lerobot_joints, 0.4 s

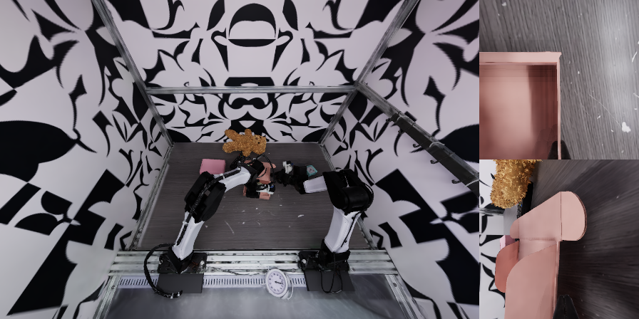R joints 8 117 49 32 -38 50, 436 -143 39, 54 69 -48, -8 -52 -85, 0. L joints -42 127 95 -47 17 57, 307 -39 28, -8 -32 -94, -98 17 3, 1. Camera -48 65 802, 62 -1 -78, -1 -100 0
{"right_j1.pos": 7.9, "right_j2.pos": 117.1, "right_j3.pos": 48.9, "right_j4.pos": 31.9, "right_j5.pos": -37.9, "right_j6.pos": 50.4, "right_grip.pos": 0, "left_j1.pos": -42.4, "left_j2.pos": 127.0, "left_j3.pos": 94.5, "left_j4.pos": -46.6, "left_j5.pos": 16.8, "left_j6.pos": 56.5, "left_grip.pos": 2}

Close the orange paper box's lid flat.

{"right_j1.pos": 6.8, "right_j2.pos": 122.2, "right_j3.pos": 58.3, "right_j4.pos": 19.2, "right_j5.pos": -55.2, "right_j6.pos": 48.7, "right_grip.pos": 0, "left_j1.pos": -42.3, "left_j2.pos": 127.0, "left_j3.pos": 94.4, "left_j4.pos": -46.4, "left_j5.pos": 16.4, "left_j6.pos": 56.3, "left_grip.pos": 0}
